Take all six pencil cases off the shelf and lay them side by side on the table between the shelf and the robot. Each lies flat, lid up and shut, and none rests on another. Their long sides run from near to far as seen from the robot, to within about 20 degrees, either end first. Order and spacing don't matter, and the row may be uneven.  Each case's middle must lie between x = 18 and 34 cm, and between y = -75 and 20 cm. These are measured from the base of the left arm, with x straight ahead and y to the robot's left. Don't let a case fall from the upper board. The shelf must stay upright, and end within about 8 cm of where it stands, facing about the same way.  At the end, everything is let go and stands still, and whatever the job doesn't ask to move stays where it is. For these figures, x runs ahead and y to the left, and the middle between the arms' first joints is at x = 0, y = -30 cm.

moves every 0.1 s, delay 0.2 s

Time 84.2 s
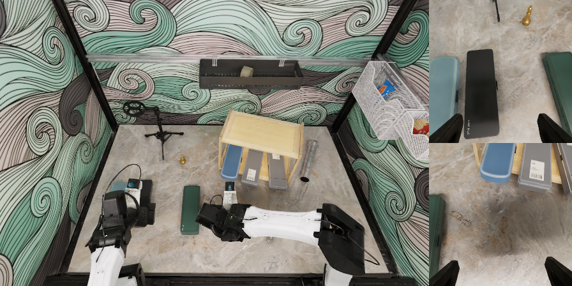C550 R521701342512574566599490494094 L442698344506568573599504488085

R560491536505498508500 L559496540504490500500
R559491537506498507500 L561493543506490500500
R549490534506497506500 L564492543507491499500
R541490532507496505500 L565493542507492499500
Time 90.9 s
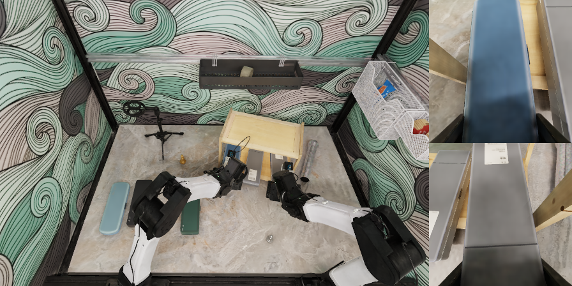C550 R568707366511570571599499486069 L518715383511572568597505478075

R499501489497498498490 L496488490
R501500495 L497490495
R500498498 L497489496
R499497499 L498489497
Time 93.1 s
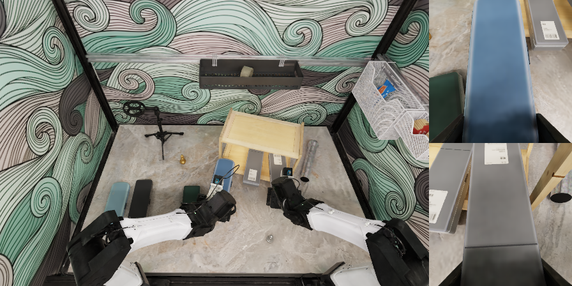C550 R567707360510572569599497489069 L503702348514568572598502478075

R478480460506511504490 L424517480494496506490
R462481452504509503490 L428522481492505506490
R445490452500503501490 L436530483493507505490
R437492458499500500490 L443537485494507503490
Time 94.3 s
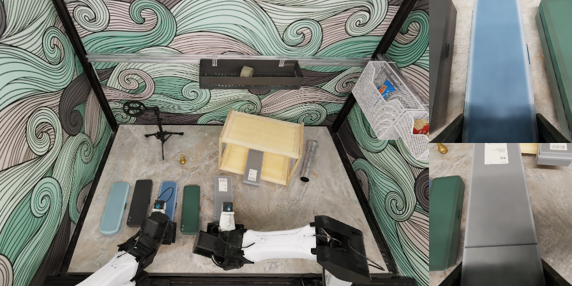C550 R509708327499570571600504498069 L454723336498572570600507495075

R500526500500501495490 L501499505502498497490
R499522498499498495490 L500499503501498498490
R501515499499498495490 L500500502
R503512498499499495490 L500500502
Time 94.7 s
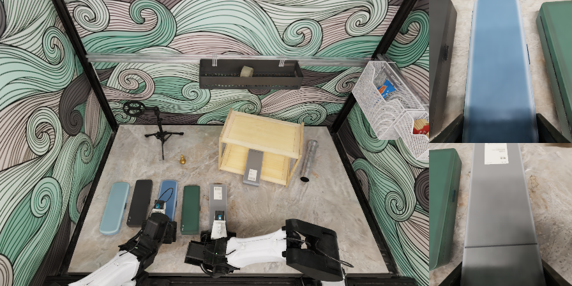C550 R505718326502571570600501497069 L454724337499570571600506496075

R505511498499499494490 L500500502
R507511498499499493490 L500499502
R507511498499499493490
R507511499499499493490
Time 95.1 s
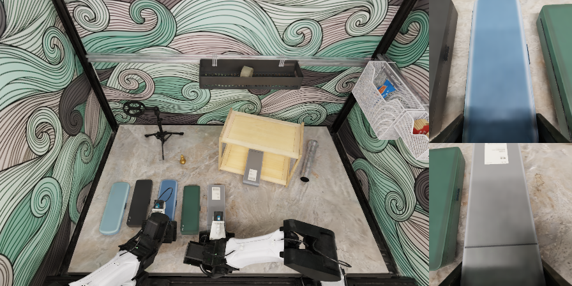C550 R504719326500571571600502498069 L454724337499570571600505497075

R506509499499500494490
R505504499499500496490
R503500500
hold
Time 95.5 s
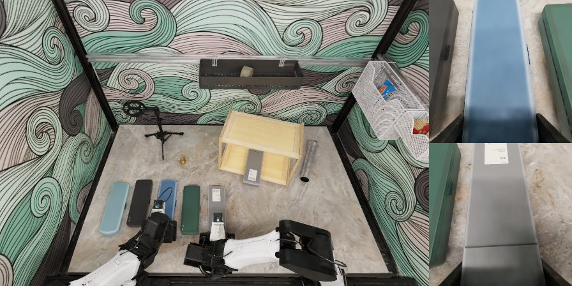C550 R505722325503571570600498498069 L454724337498570571600505498075

hold
hold
hold
hold
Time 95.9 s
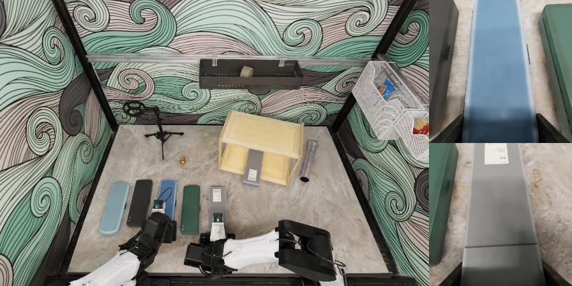C550 R506722325504571570600496498069 L454724337498570571600505498075

R499498500500500501517 L500499500500500500517
R499497500500500501517 L500498500500500500517
R499495500500500501516 L500496500500500500516
R500493500 L500494500
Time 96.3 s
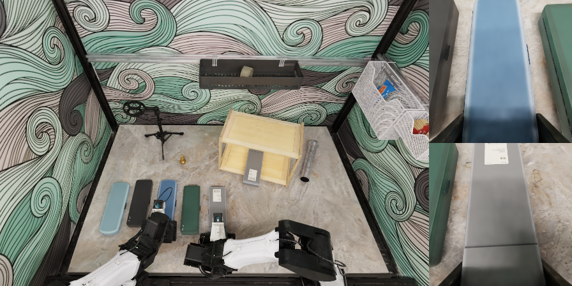C550 R506722325504571570600496498077 L454724338498570571600505498083

R500480500 L500484500
R500468500 L500476499
R500453502500500501508 L499464497
R502444503500501502508 L498460494495500502500
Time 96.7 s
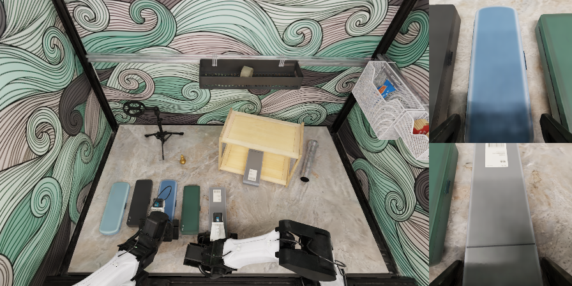C550 R506721325505571570600495498085 L454720339499568573600504498091

R515445517500504500505 L496463490493500503500
R529450529499506499500 L495467487492500503500
R546466549499509497500 L494480486491501504500
R554478560499510497500 L495486486491501503500
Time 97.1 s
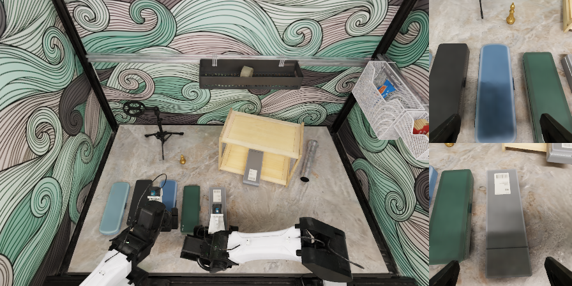C550 R505705328502571570600499497093 L456702341501564577600501498091

R555494563498509498500 L496497488492501503500
R553506562498508498500 L498502490493501502500
R542511555498507500500 L499506492495501502500
R532509550500506502500 L500505494496501501500
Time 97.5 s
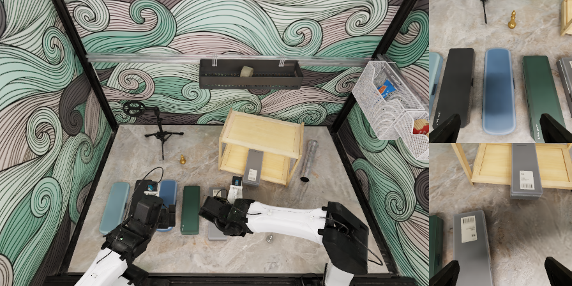C550 R523697348516571569598496482093 L454696340499567574600503499091

R520507538500505503500 L501503496497501501500
R514509529500504502500 L501503496
R506510516 L501502497
R499507509
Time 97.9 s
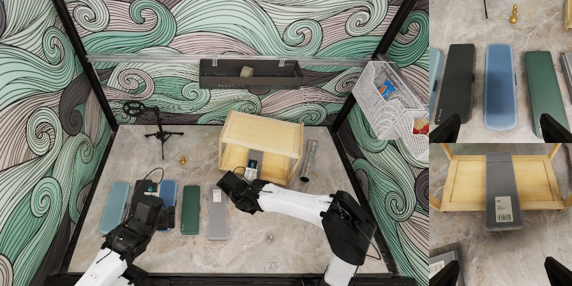C550 R536699363523571566596495472093 L454697339498569572600504499091

R495503505
R495502504501499503500
R495503503
R496503503
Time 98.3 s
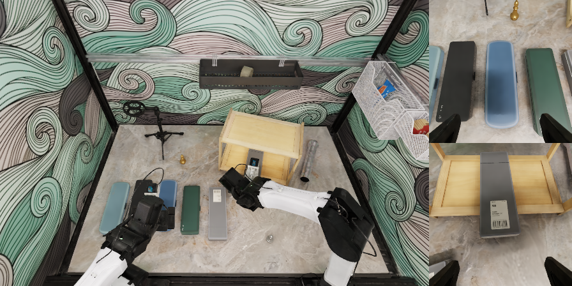C550 R537700366525571566595494471093 L453697338497570571600505499091

R497503502
R499504501
R501504500
R502503500
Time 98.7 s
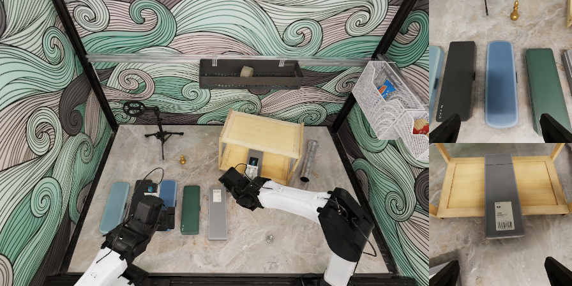C550 R536700367522571567596497471093 L453697338497570571600505499091

R503503499
R503503499
R502502498
R501501499
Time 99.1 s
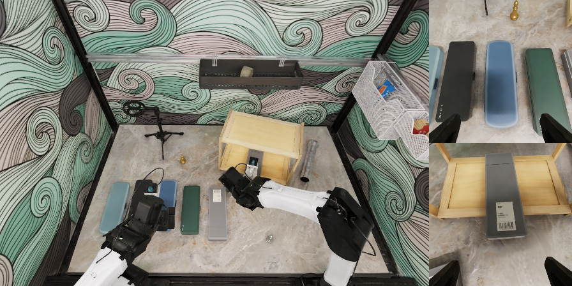C550 R536700367522571567596498471093 L454697338498570571600505499091

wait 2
R503513505498496499500
R506526512496491498500
R509534521496492499500
R507532528499493500500
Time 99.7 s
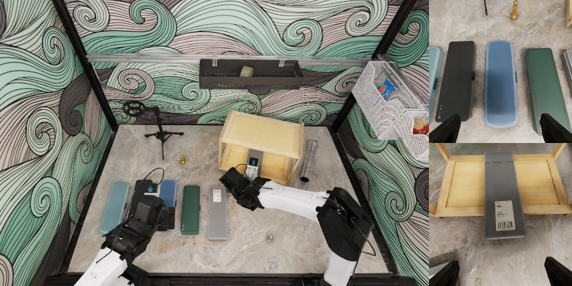C550 R537703367522572566596496473093 L454697338498570571600505499091

R500521530502495503500
R496513529504496504500
R495505526505499504500
R498502524506502504500
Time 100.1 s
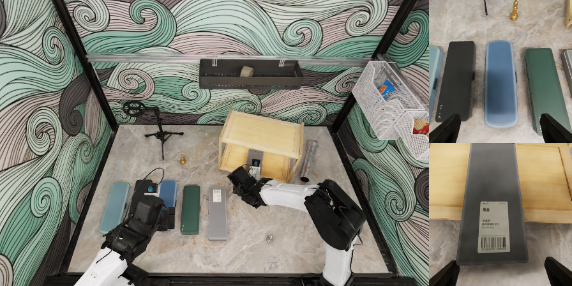C550 R543714374521575563597492477093 L454697338498570571600505499091

R496497518505502504500
R494492514505501504500
R492489511505500503500
R492489509504500503500
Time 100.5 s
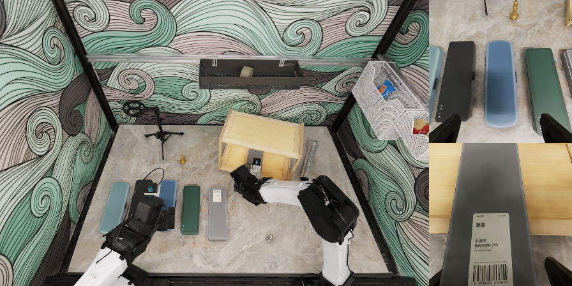C550 R544718378522574564597493475093 L454697338498570571600505499091

R493489508504500503500
R493490508504500503500
R494492507503500502500
R496494504
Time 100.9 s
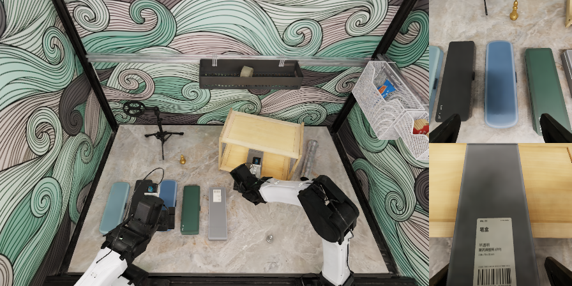C550 R543717379521573565597495475093 L454697338498570571600505499091

R498496502
hold
hold
hold
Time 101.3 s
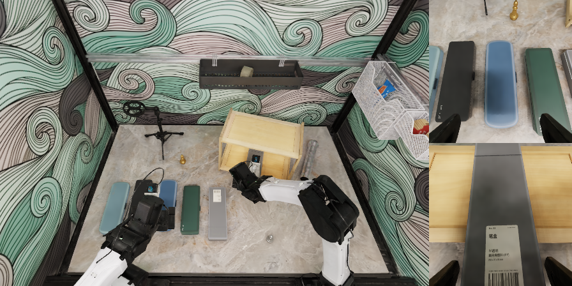C550 R542716381519572566597497475093 L454697338498570571600505499091

R501500500500500500460
R501500499500500500460
R501500499500500500460
R501500499500500500460
R501500499500500500460
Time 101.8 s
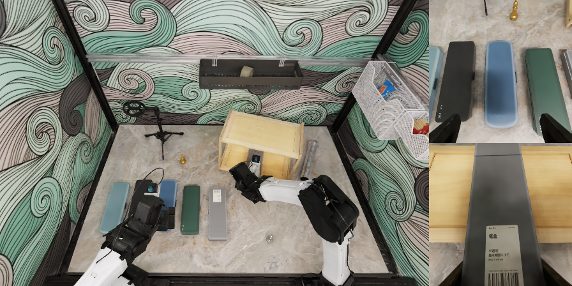C550 R542716381519572566597497475069 L454697338498570571600504499091

R501500499500500500460
R501489494502503501490
R502478489503506502490
R500471477504506501490
R497466466505506500490
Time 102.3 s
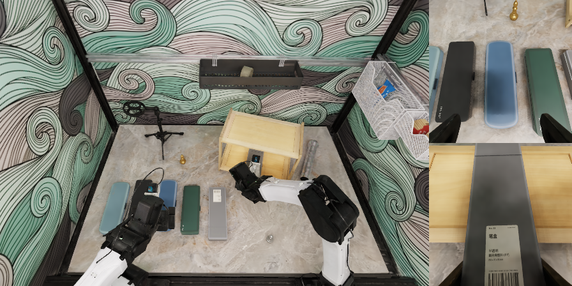C550 R542716380520572566597497474069 L454697338498570572600504499091

R494474464502501499490
R494486466498497498490
R502495479497498497490
R505498488497500497490
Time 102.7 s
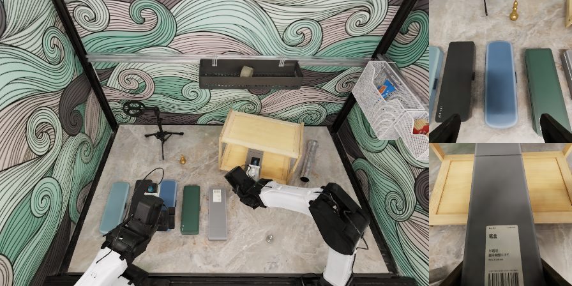C550 R538708372519571568597499475069 L454697338498570572600504499091

R506497494
R504496497
R503495498
R503494499
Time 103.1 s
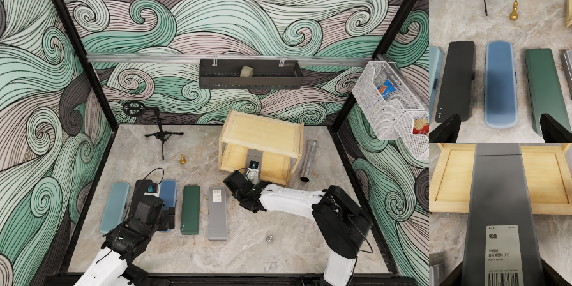C550 R538708368519572566597495476069 L454697338498570572600504499091

R502494499
R501494500
R501496500
hold
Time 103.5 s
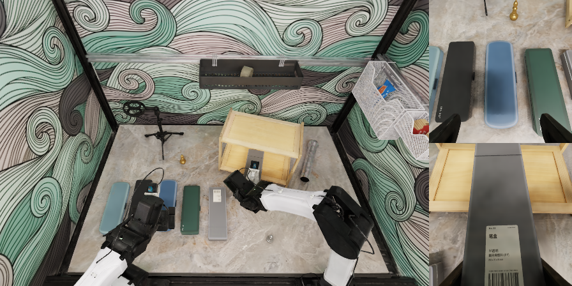C550 R539707367520573566597495476069 L454697338498570572600504499091

hold
hold
R500495487504503501490
R499489474506506503490
R496493448505501502490
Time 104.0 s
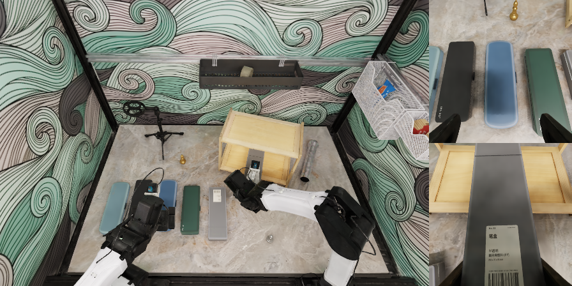C550 R539707367520572566597496475069 L454697338498570572600504499091

R493500430503494501490
R493513421501488500490
R491522423501485500490
R491530436501489500490
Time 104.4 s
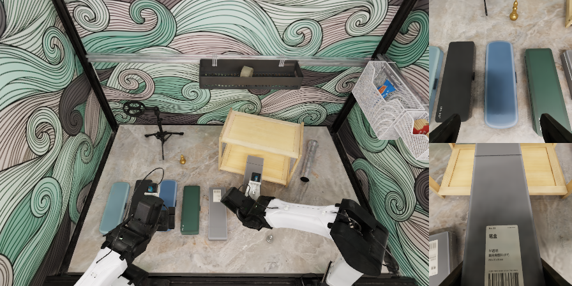C550 R536704350515570570598500479069 L454697338498570572600504499091

R489534448501492500490
R492534469501497500490
R496536482501499498490
R501534491499498497490
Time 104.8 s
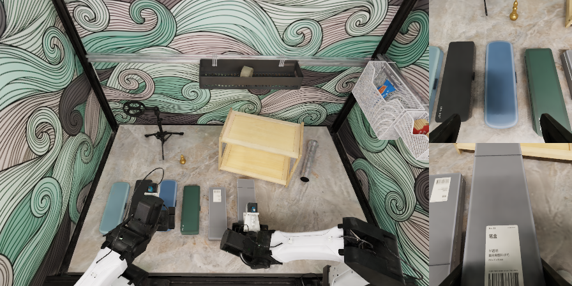C550 R531712328503570571600500496069 L454697338498570572600504499091

R501529494497497496490
R500520495498496497490
R498515496498497497490
R501513495498497496490
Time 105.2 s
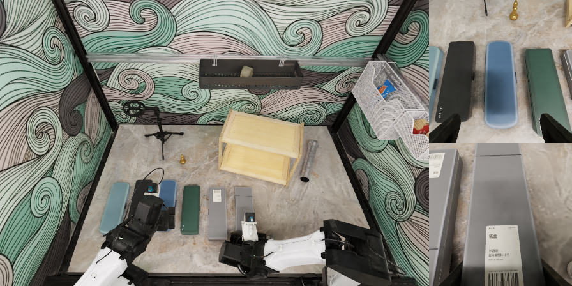C550 R531719325503570571600500497069 L454697338498570572600504499091

R502513496497497495490
R503512496497498495490
R503512496497498495490
R503511496497498496490
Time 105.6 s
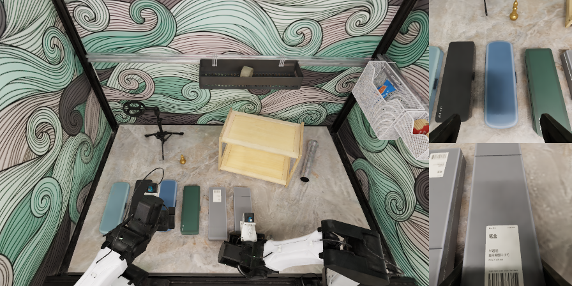C550 R530720325501570571600500498069 L454697338498570572600504499091

R502507496498498497490
R501503498
R501502498
R502502499
